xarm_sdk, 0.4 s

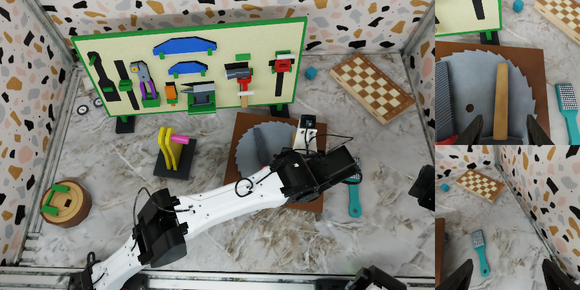R 200 -414 271, 70 -33 -64, -42 -91 0, 79. L 308 -169 149, 69 -11 -71, -11 -99 5, 47. Camera -13 -21 860, 44 7 -90, 3 -100 -6
right.set_servo_cartesian([200.3, -413.7, 271.5, 179.7, -50.5, -24.7])
right.set_gripper_position(729)
left.set_servo_cartesian([307.9, -169.4, 149.1, 175.8, -44.2, -3.4])
left.set_gripper_position(433)

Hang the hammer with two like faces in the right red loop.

right.set_servo_cartesian([199.3, -411.8, 273.3, 179.9, -50.7, -24.5])
right.set_gripper_position(723)
left.set_servo_cartesian([299.0, -165.0, 140.6, 179.9, -42.9, -7.1])
left.set_gripper_position(441)
